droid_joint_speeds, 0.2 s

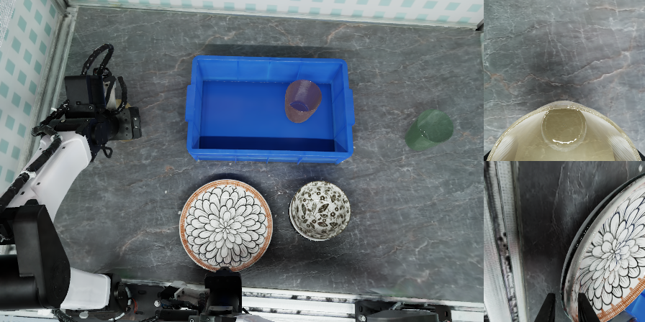R joints 92 116 84 -56 30 -2, 65 77 57, 49 3 -87, 87 8 49, 20. L joints 6 96 56 -20 1 0, 391 349 64, 49 5 -87, 11 -99 0, 79. Camera 74 53 846, 29 1 -96, 7 -100 1

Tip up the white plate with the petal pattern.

[0.00, 0.00, -0.01, 0.01, 0.00, 0.00, 0.79, 0.00, 0.00, 0.00, 0.00, 0.00, 0.00, 0.58]
